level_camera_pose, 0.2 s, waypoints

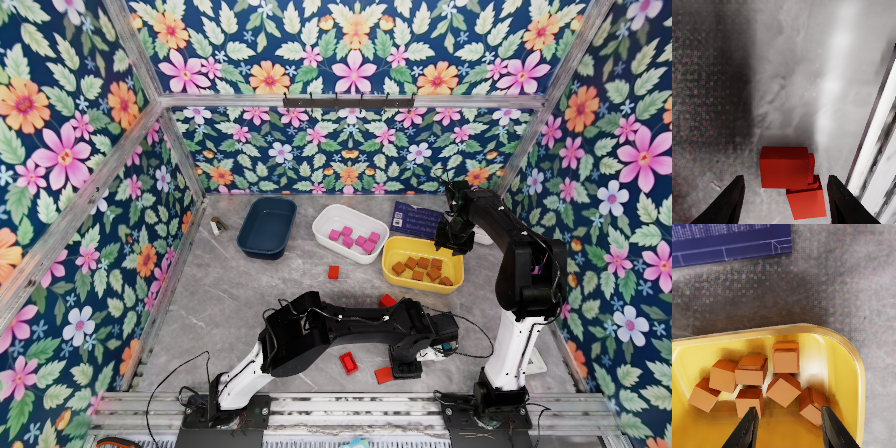R 333 771 562, 0 99 14, 94 5 -34, 45. L 163 838 256, 4 100 0, 7 0 -100, 63. Camera 875, 0 76 65, 100 0 0
R583693391500599514594505466045 L541709314504600500507500400063

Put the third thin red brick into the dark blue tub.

L540714314500600500507500400063
